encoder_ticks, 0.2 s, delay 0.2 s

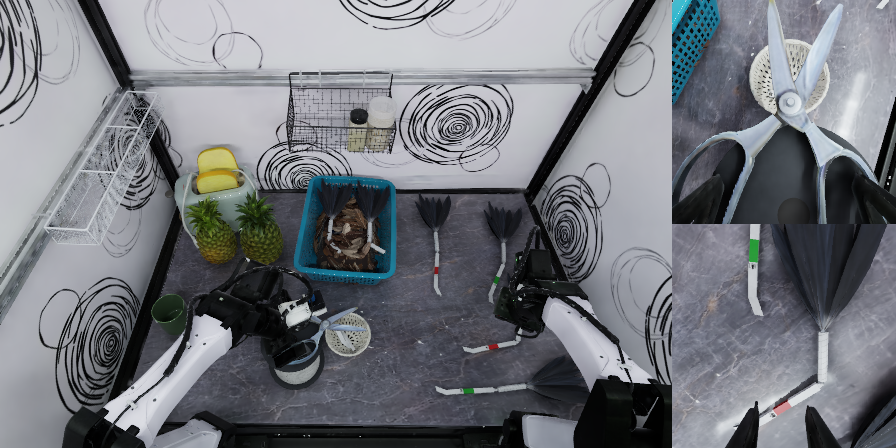R joints -6 74 48 -45 5 21, 269 -350 101, 31 -14 -94, -46 -89 -2, 35. L joints -25 66 50 -49 22 42, 211 141 148, 18 -50 -85, -94 -33 0, 93. Camera -123 60 929, 63 0 -78, -1 -100 0
1974,2885,2594,1534,2109,2283,35,1763,2800,2612,1487,2300,2521,93

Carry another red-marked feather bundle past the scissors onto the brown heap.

1897,2832,2543,1531,2089,2191,37,1763,2800,2612,1487,2300,2521,94
